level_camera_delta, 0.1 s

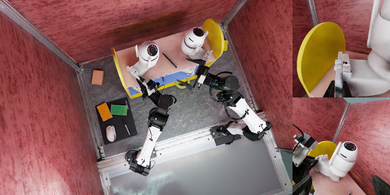R 162 772 234, -94 -19 30, 35 -40 85, 90. L -37 868 218, -69 3 73, 73 7 68, 10. Camera 1328, 0 99 15, 100 0 0

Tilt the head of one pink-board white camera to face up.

R500500500500500500501 L513483506504519498490
